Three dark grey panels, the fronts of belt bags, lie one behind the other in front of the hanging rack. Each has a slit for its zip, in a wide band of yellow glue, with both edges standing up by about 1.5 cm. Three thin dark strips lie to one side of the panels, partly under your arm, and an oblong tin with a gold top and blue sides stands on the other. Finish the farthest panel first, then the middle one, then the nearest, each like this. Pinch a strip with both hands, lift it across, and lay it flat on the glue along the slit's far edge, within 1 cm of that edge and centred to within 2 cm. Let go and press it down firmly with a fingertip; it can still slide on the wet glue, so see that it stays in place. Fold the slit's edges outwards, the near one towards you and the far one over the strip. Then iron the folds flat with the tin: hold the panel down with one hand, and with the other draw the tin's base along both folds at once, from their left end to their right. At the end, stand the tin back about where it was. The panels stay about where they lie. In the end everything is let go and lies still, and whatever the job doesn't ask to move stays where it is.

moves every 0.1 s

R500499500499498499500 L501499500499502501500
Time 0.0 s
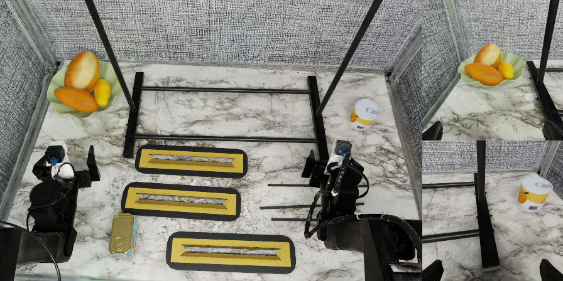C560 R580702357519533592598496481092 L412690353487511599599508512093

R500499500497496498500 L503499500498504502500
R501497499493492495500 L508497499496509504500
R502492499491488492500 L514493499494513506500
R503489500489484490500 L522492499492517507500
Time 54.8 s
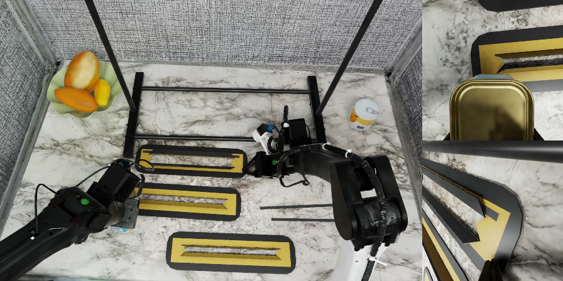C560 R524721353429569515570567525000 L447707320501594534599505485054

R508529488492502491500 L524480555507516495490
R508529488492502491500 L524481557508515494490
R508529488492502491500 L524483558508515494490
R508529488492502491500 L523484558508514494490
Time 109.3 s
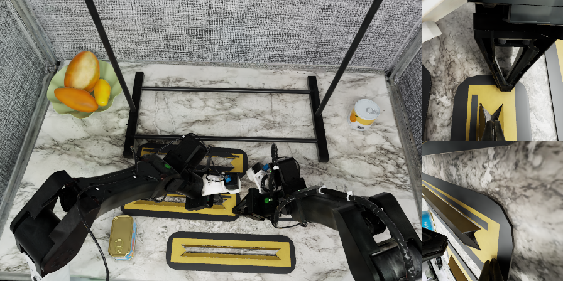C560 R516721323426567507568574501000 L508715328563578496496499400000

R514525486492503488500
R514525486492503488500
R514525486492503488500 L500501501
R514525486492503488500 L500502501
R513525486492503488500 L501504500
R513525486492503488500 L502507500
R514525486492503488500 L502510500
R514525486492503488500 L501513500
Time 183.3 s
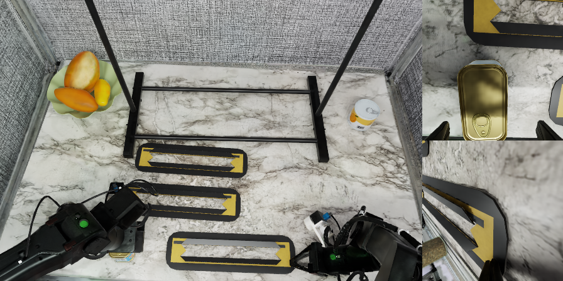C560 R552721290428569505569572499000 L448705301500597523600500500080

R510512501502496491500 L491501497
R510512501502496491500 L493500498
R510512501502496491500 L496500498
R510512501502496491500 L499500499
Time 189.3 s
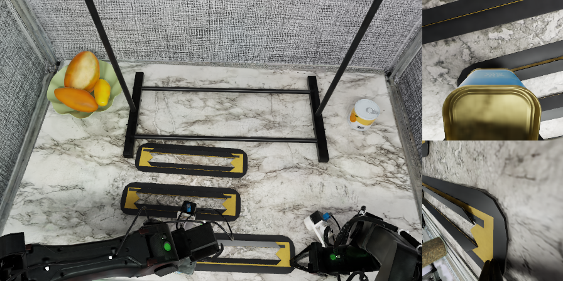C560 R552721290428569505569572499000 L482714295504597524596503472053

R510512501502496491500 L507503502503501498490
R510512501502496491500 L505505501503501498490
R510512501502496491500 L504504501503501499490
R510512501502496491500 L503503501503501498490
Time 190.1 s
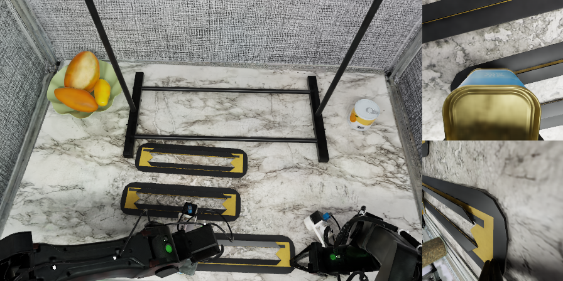C560 R552721290428569505569572499000 L483717295505597525596502472053

R510512501502496491500 L503499501
R510512501502496491500 L503498501
R510512501502496491500 L503498501
R510512501502496491500 L503498501
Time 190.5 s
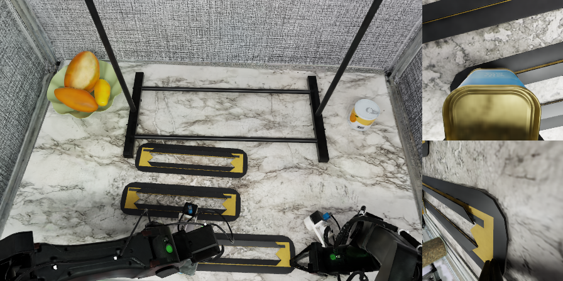C560 R552721290428569505569572499000 L483717295505597525596502472053

R510512501502496491500 L503498501
R510512501502496491500 L502498501
R510512501502496491500 L501499501
R510512501502496491500
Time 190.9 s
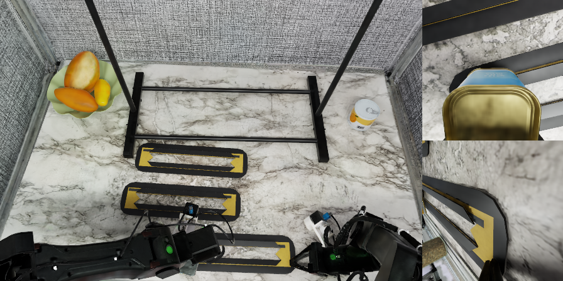C560 R552721290428569505569572499000 L484717295506596526596502471053

R510512501502496491500
R510512501502496491500
R510512501502496491500
R510512501502496491500 L499501499
R510512501502496491500 L497505498499500501490
R510512501502496491500 L494511495498500503490
R510512501502496491500 L490517493497500505490
R510512501502496491500 L489520492496500505490
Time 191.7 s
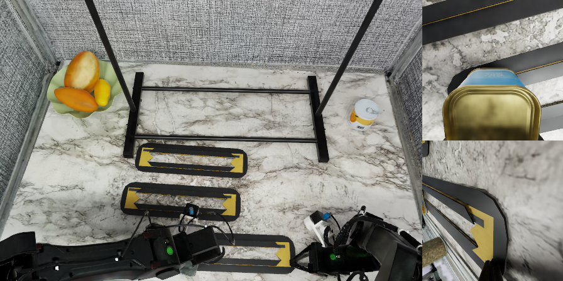C560 R552721290428569505569572499000 L484718295506596527596502471053

R510512501502496491500 L488522492495500505490
R510512501502496491500 L495521491495500505490
R510512501502496491500 L502520491495500504490
R510512501502496491500 L512518491495500503490
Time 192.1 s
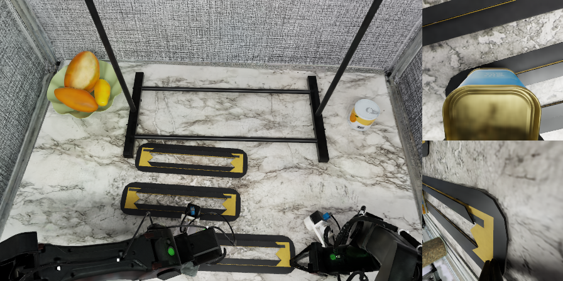C560 R552721290428569505569572499000 L485718295506596528595503470053

R510512501502496491500 L521516490494500502490
R510512501502496491500 L525514490494500501490
R510512501502496491500 L526511490494499501490
R510512501502496491500 L527509490494499501490
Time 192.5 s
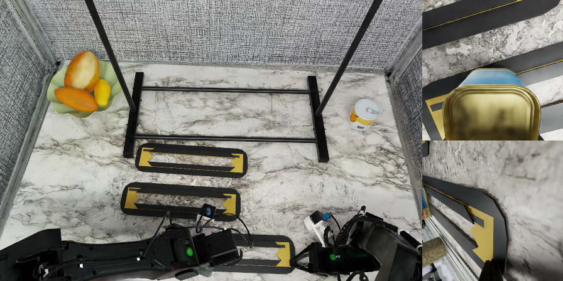C560 R552721290428569505569572499000 L494718295507596528595502468053

R510512501502496491500 L529510489494498501490
R510512501502496491500 L530512489494498501490
R510512501502496491500 L530514490494498502490
R510512501502496491500 L529515490494498502490
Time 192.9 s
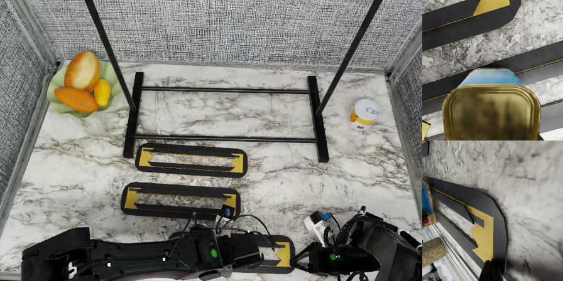C560 R552721290428569505569572499000 L504718295508596528595502468053

R510512501502496491500 L529517490494498502490
R510512501502496491500 L528519490494498502490
R510512501502496491500 L528520490494498503490
R510512501502496491500 L528520490494497503490
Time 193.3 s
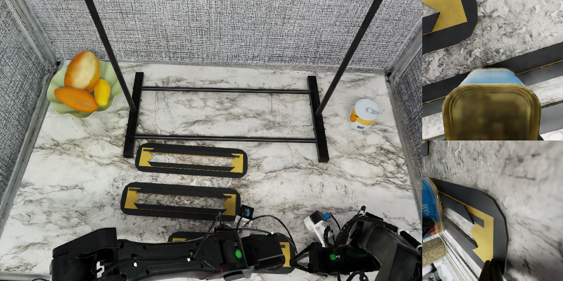C560 R552721290428569505569572499000 L516718295508596528595501468053

R510512501502496491500 L528519490494497503490
R510512501502496491500 L527519490493497503490
R510512501502496491500 L527520490493498504490
R510512501502496491500 L526521489493498504490
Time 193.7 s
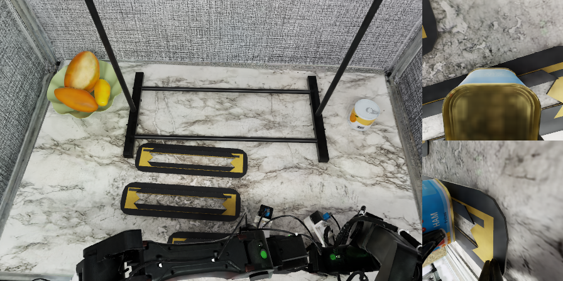C560 R552721290428569505569572499000 L528718295508596528595501468053

R510512501502496491500 L522523489494498504490
R510512501502496491500 L514525489494498504490
R510512501502496491500 L511527490494498504490
R510512501502496491500 L509528490494498504490
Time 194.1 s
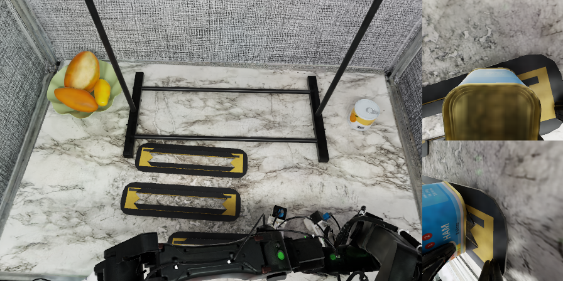C560 R552721290428569505569572499000 L534718295508596528595501468053

R510512501502496491500 L508530491494498504490
R510512501502496491500 L506531491494498504490
R510512501502496491500 L506532491494498504490
R510512501502496491500 L504532491494498504490
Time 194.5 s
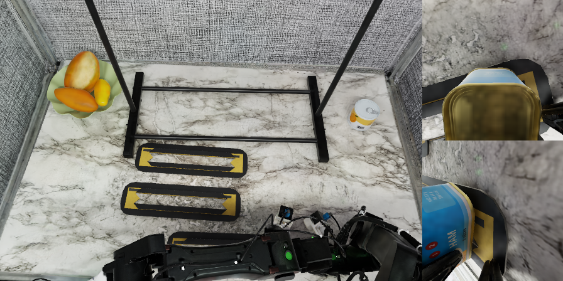C560 R552721290428569505569572499000 L538718295508596528595501468053

R510512501502496491500 L504533491494498505490
R510512501502496491500 L504533491494498505490
R510512501502496491500 L503533491494498505490
R510512501502496491500 L499533491494498505490
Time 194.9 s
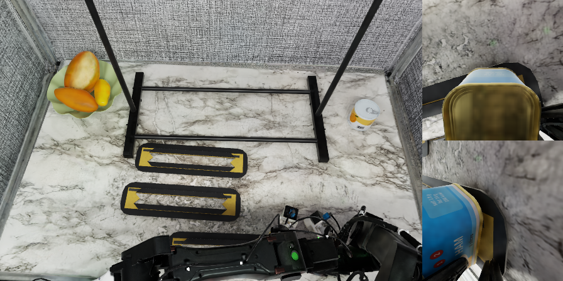C560 R552721290428569505569572499000 L540718295508596528595501468053

R510512501502496491500 L496533491494498505490
R510512501502496491500 L496533491494498505490
R510512501502496491500 L496533491494498505490
R510512501502496491500 L500500500500500500490
R510512501502496491500
R510512501502496491500
R510512501502496491500
R510512501502496491500
R510512501502496491500
R510512501502496491500
R510512501502496491500
R510512501502496491500
R510512501502496491500
R510512501502496491500
R510512501502496491500
R510512501502496491500 L498497500
R509511501502496491500 L496492500
R508510501502496492500 L488481500500498500490
R507508501502497493500 L480470501499497500490
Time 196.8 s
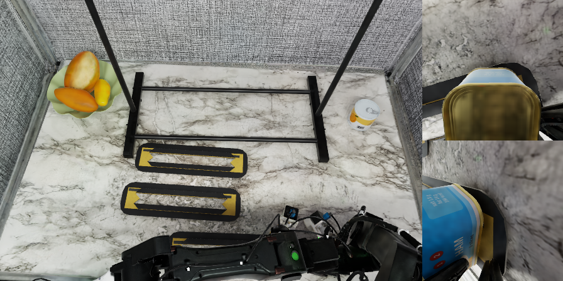C560 R552721290428569505569572499000 L540718295508596528595501468053

R506507501502497494500 L467467503499495500490
R505506500502497494500 L459464505499493499490
R505505500502497495500 L459463506499492497490
R504504500502497495500 L462465510500492495490
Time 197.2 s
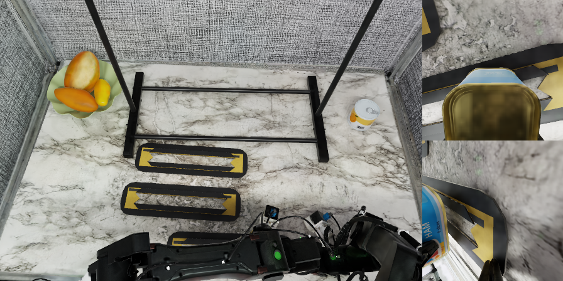C560 R551721290428569505569572499000 L526714294502596527596506472053

R503502500502497496500 L462471512500492494490
R502501500502497496500 L460477511500493494490
R502501500502498496500 L471480509500495495490
R502498499501498497500 L473480508500495494490
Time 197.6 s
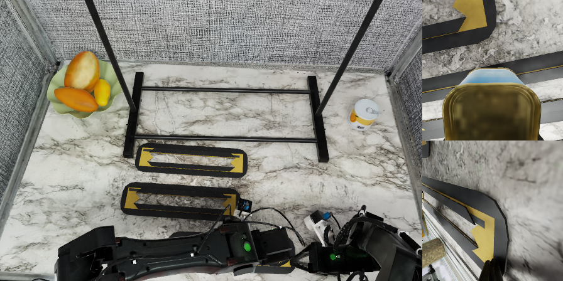C560 R552721290428570506570572500000 L514711296500596527597506477053

R501495499501498498500 L471481508500495494490
R501492498 L461483508500495495490
R501492498 L470482508500496496490
R502489499 L472483508500496495490
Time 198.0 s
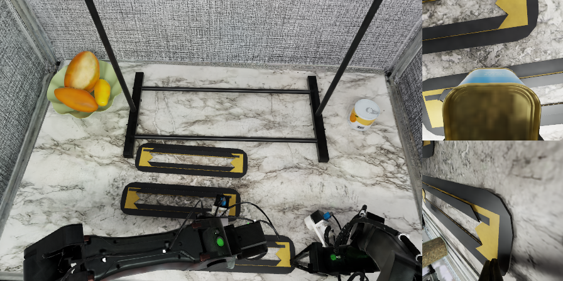C560 R551720290429570507570571500000 L502710297500596527598505482053

R502486500500498498500 L470486507500497495490
R502483500500498498500 L460489507499497496490
R502486499500497498500 L469487506499497497490
R503486497499498499540 L471487506499498496490
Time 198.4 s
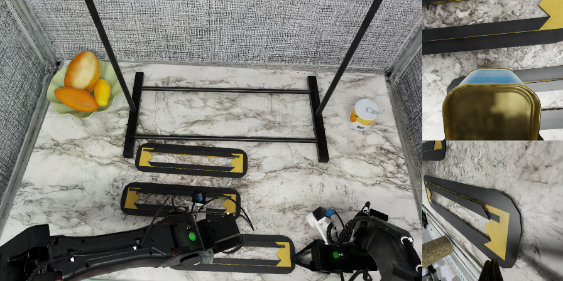C560 R552716291429570507570571501008 L490709299500596528599504486053

R504484496499498499540 L470490504499498496490
R506481497500497498540 L459492505499498497490
R505484497500497498537 L469491504499498498490
R505485496499497498528 L471492504499499497490
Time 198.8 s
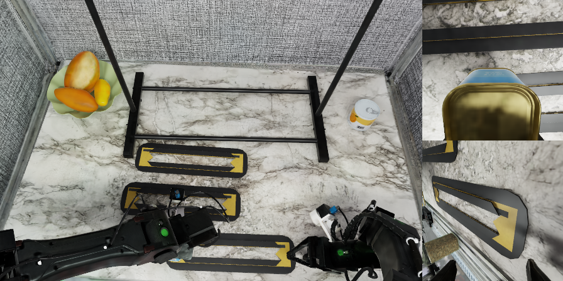C560 R553711291428569508570572501071 L479709301499596527599504490053

R506484494499497498510 L469494504499499497490
R508482495499497497500 L459496505498498497490
R506485495500496497500 L468493503499498498490
R504489494499496497500 L471494503499499498490
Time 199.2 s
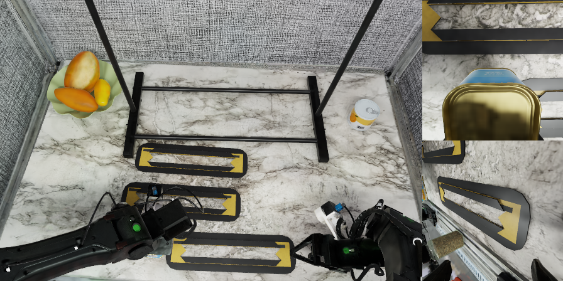C560 R554707291428569508570572501076 L467709302499596527600503494053

R503492493499496498500 L468497502498499498490
R504492495499497497500 L459500504498497498490
R504493496500497497500 L468498502
R503495497500496497500 L476501501499499498490
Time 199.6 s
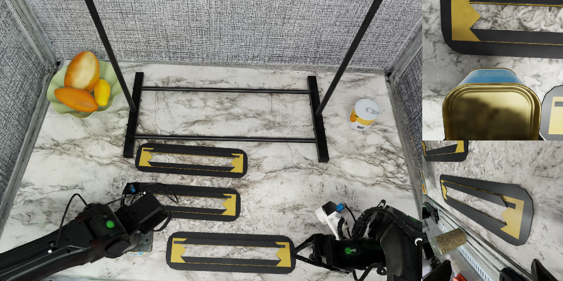C560 R554705291428569507569572500076 L455710303497596527600503499053

R503497496500497497500 L480503500498500498490
R503497497500497497500 L479506501498498498490
R503498497500497497500 L483503501499498498490
R503498498500497497500 L491500501500500497490
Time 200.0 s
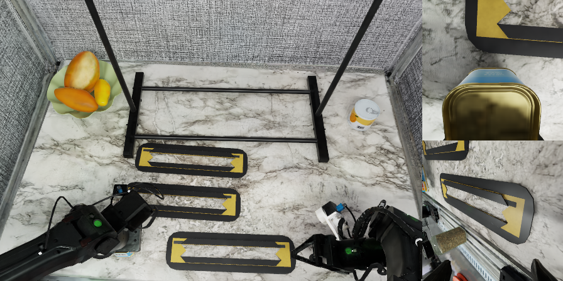C560 R554705290428569506569572500076 L448713303495597525600505502053

R503498498500497497500 L497501502500500496490
R502499498 L499503502500500496490
L500505501500500496490
L501505501500500496490
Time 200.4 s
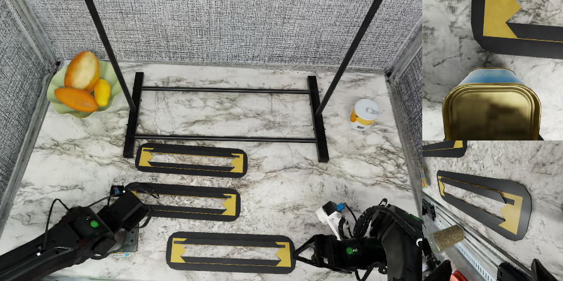C560 R555704290430571505571570502076 L446715303495597525600505503053

L502504501500500496490
L503503502500500496490
L504503502500500497490
L504502501500500497490
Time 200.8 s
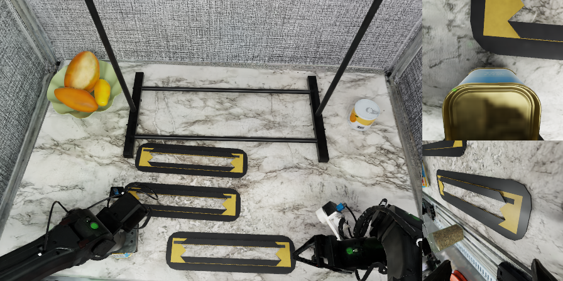C560 R555705290430571505571570502076 L445717303496597525600504503053

L503501501
L503500500
L503499500
L502499500
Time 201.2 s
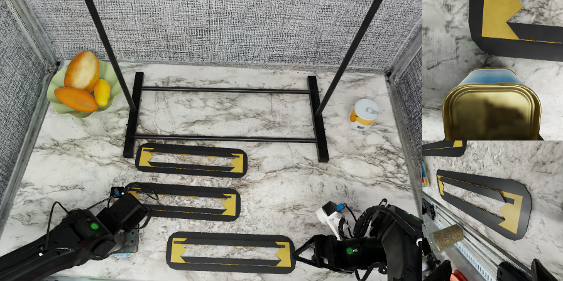C560 R555705290430571505571570502076 L446717304496597526600503503053

L502499499
L502499499
hold
hold
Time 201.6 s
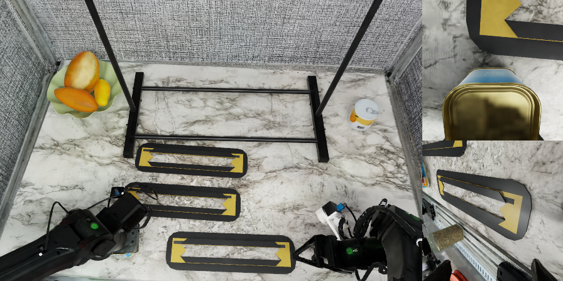C560 R555705290430571505571570502076 L446718303497597525600502503053

hold
hold
hold
hold
hold
L500498501
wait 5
L501499501
hold
hold
hold
hold
L501502501
L501505502
L501508502
L501509501
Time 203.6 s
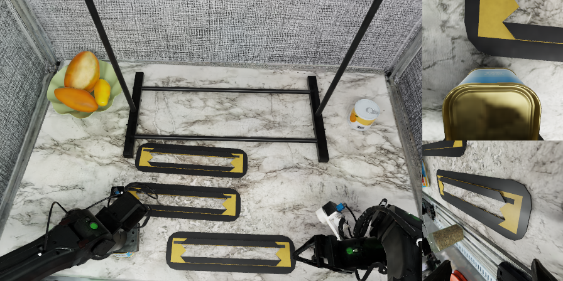C560 R555705290430571505571570502076 L447717304499597526600500503053

L499509500
L497509498
L496509497498500502523
L496510496498500502523
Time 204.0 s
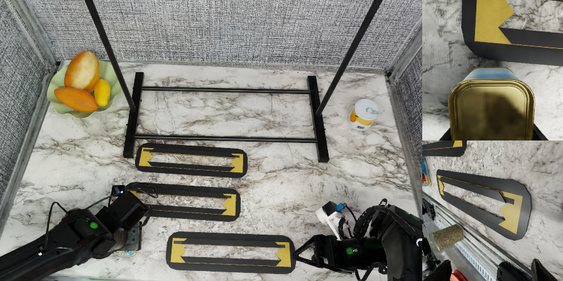C560 R555705290430571505571570502076 L447717305500596527600499503059

L496510496498500502516
L495510494497500502500
L494508494497500503500
L496505496
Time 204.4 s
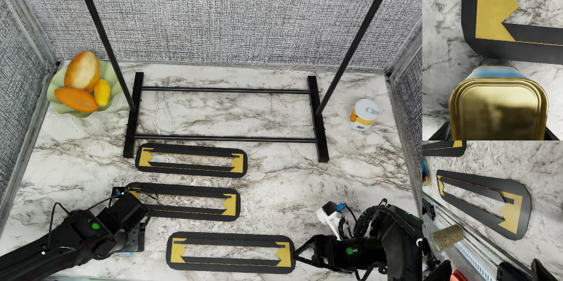C560 R555705290430571505571570502076 L447719304499597526600501503075

L498502498
L498501498
L498500498
L499500498
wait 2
L500492500
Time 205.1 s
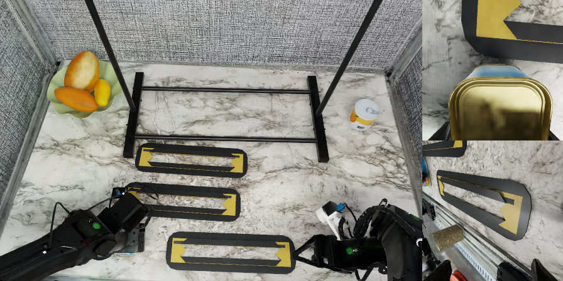C560 R555705290430571505571570502076 L446720304498597525600501503075

L500484500
L501465501
L503446504
L503446504502500498500
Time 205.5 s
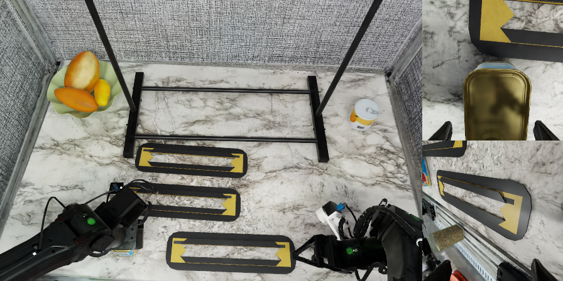C560 R555705290430571505571570502076 L447710305499597526600500503075

L499458499
L494479494
L495490494
L498493498
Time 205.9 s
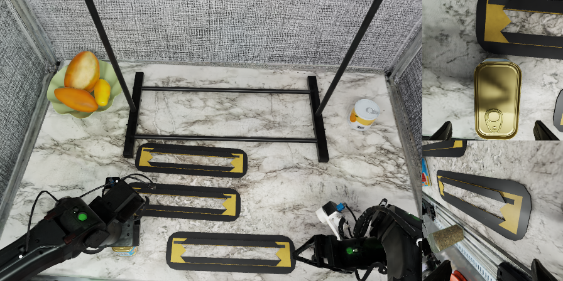C560 R555705290430571505571570502076 L446704304497597524600503503075

L501492501
L503491503
L503491503502500498500
L503492503502500497500
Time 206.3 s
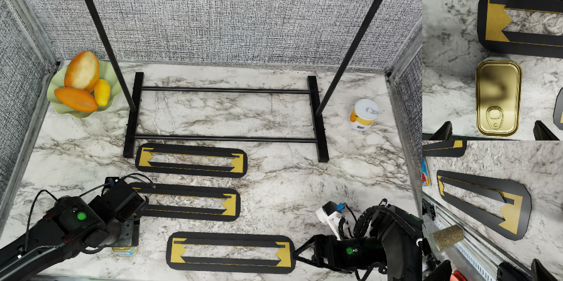C560 R555705290430571505571570502076 L446703304497597524600502503075

L502495502
L501498501
hold
hold
hold
